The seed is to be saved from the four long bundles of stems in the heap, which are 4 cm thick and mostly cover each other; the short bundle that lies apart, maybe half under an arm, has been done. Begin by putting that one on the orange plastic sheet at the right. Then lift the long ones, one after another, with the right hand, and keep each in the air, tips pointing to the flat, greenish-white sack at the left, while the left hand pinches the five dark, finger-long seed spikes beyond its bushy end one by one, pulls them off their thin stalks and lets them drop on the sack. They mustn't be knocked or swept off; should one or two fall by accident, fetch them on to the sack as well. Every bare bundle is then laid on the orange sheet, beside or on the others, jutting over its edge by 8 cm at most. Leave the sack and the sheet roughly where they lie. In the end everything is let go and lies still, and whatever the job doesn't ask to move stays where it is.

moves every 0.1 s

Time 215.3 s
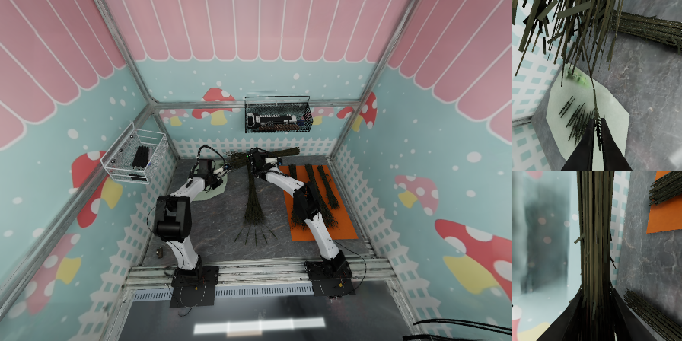C551 R521679427532534589510592461036 L451697397518577562560541432007

L497505504498497501493
L499505504499499501495
L499505504499499502495
L499505502499499502495
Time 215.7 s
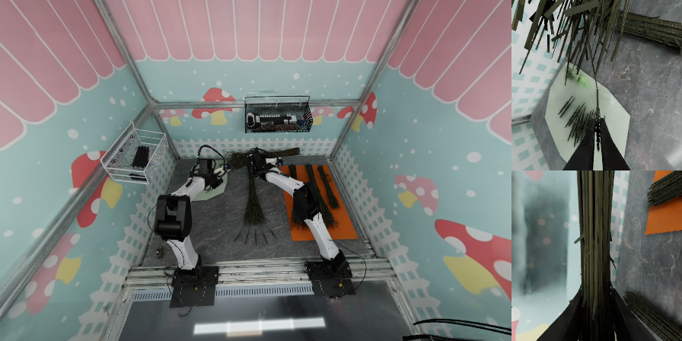C551 R522679427533534588510592461037 L452698398518577561561540432006

R498499501 L486507494
R497499500 L472509486
R497499500 L475509485
R497498501 L463509481
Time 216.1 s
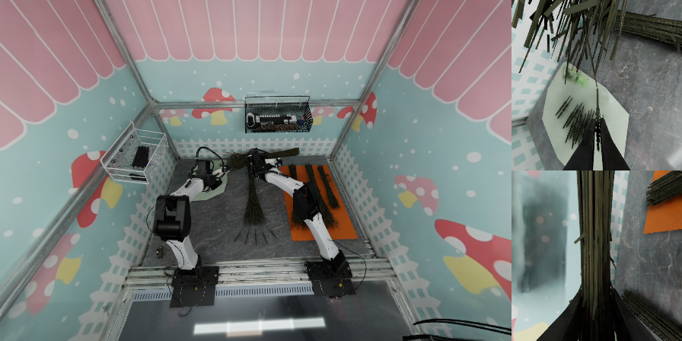C551 R520680427532534588512591460037 L450699397521576561560539430006

R500496502 L453510479499497503495
R502496503 L446508492499497503495
R502496502 L453499508
R502497501 L469489523504503500495
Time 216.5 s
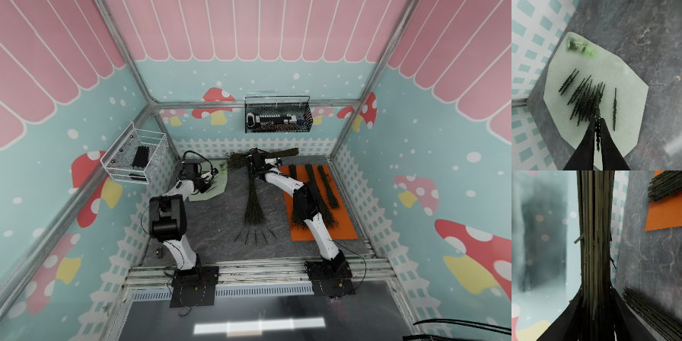C551 R520680427530534589511591461037 L434704394513580559564539433006

R502497501 L485490520504504499495
R502497500 L490492516503505498495
R501497500 L490493512502504498495
R501497500 L488492515502503498495
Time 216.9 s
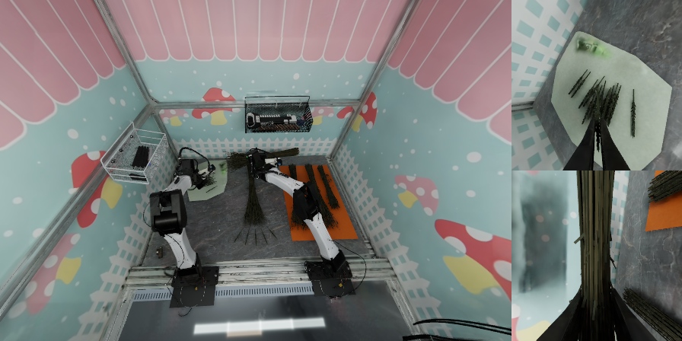C551 R520679427530534589510592461037 L429703400514579560562540432006

R501497500 L488492513502502498495
L491493510502503497495
L494493508502503497495
L494493507502503497495
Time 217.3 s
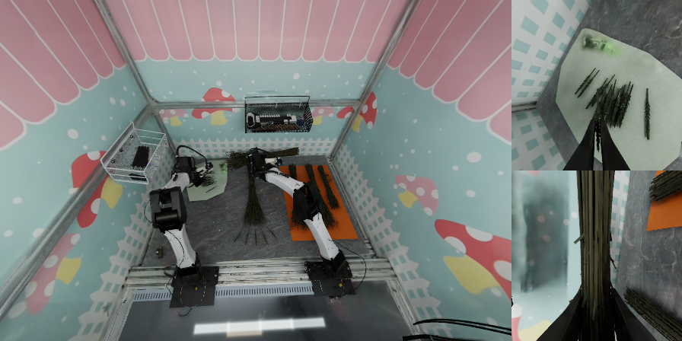C551 R520679427530534589510592462037 L425703404514579560562540432006

L495493506502502497495
L495492507502502497495
L494493507502502498495
L496493505502502498495
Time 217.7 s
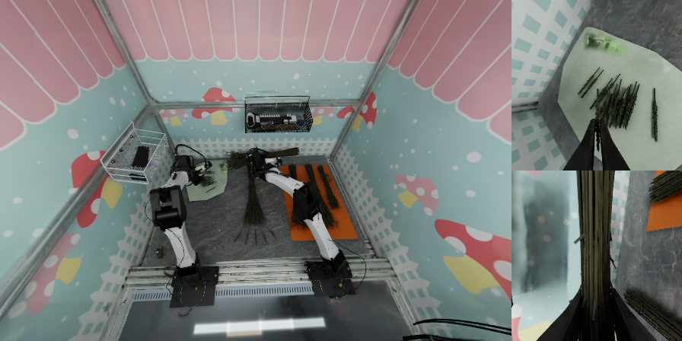C551 R520679427531534589510592462037 L423703406514579559562540432006

L498493503502502498495
L500493501502502497495
L500493501503502497495
L500493502503502497495
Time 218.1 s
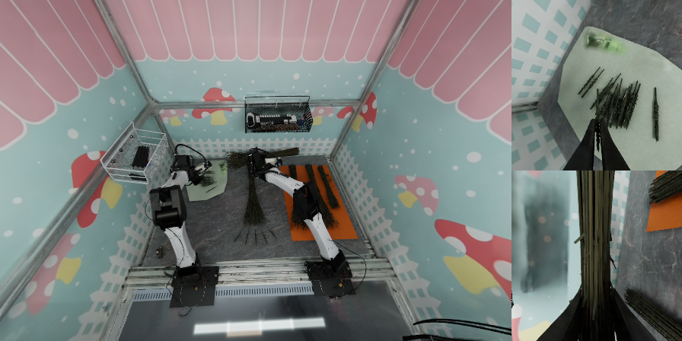C551 R520679427531534589510592462036 L423703406514579559561540432006

L500493502503502497495
L500493502503501498495
L500494502
L501494502
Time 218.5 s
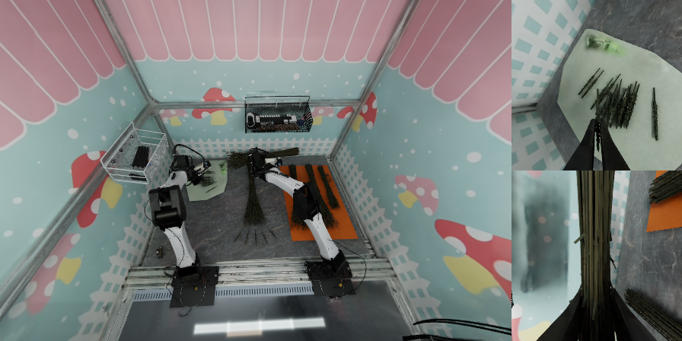C551 R520679427531534589510592462036 L422703406517579559562539431006

L500495502
L500495501
L499496501
L499497500
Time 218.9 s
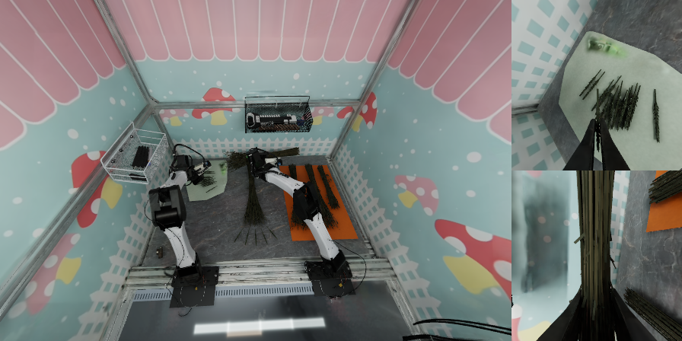C551 R520679427531534589510592462036 L423702407517578560561539432006

L499497500
L499498499
L500498499
L500498499
L500498499
L500498499
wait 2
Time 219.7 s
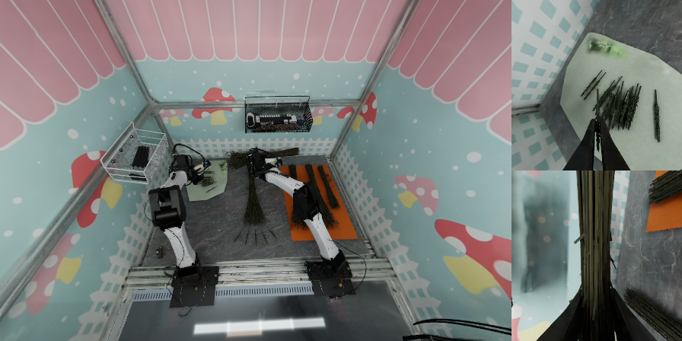C551 R520679427531534589510592462036 L423701407517577561561540432006

hold
L500502499
L500502499
L500502499
L500502499
L500502499
hold
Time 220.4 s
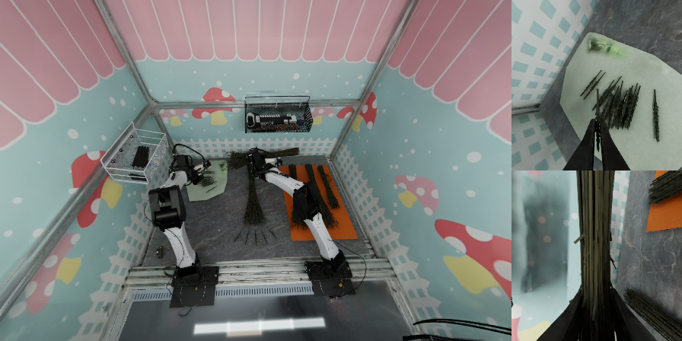C551 R520679427531534589510592462036 L423702407517577561561540432006

hold
hold
R513504494495493499490 L499500500500500500534
R526507489490487497490 L499500500500500500534
R524505489491487498490 L500500500500500500523
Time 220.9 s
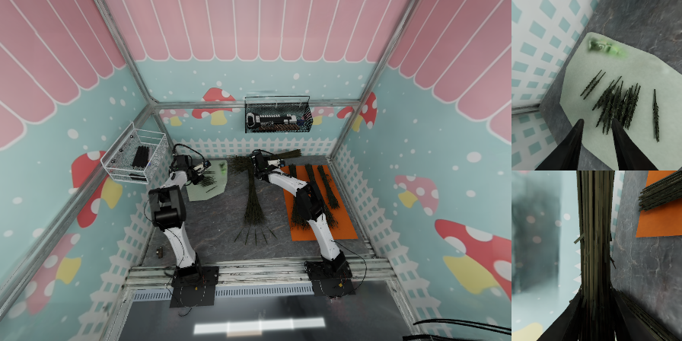C551 R526683424529540587515588455036 L423702407517577561561540432039

R524495491492484499490
R519494490492480500490
R522503483487475497490
R523506482486473495490
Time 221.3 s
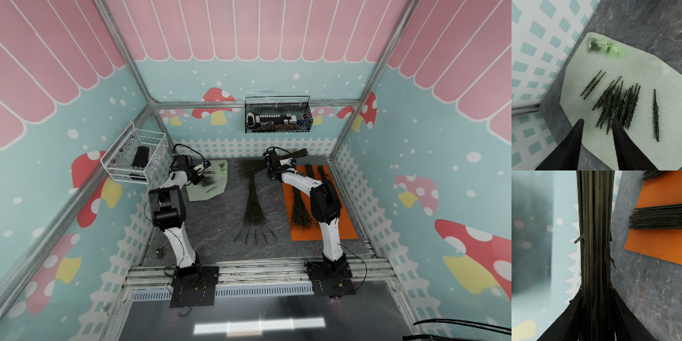C551 R538682421518549585522582448036 L423702407517577561561540432039

R525507483486473494490
R525509481485473492490
R522512478484472491490
R522515475483471489490
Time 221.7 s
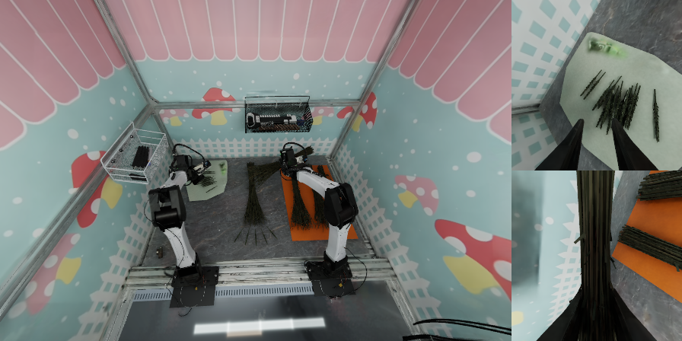C551 R551682417506560580537573443036 L423702407517577561561540432039

R523518474483470488490
R525519473483470488490
R525519471484470487490
R525519470484470487490
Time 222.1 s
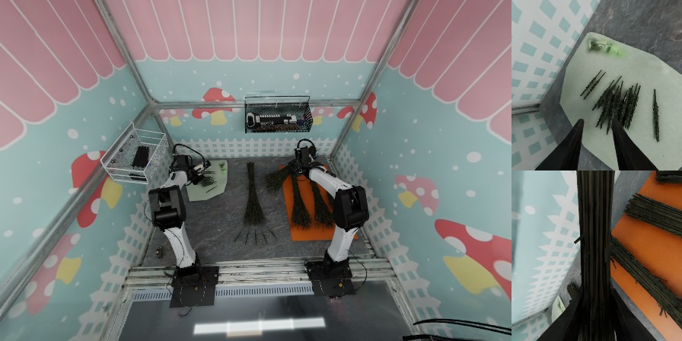C551 R563684412497571571557559443036 L423702407517577561561540432039

R525520469485470486490
R526520469486469487490
R527521468488469487490
R528520467488469487490
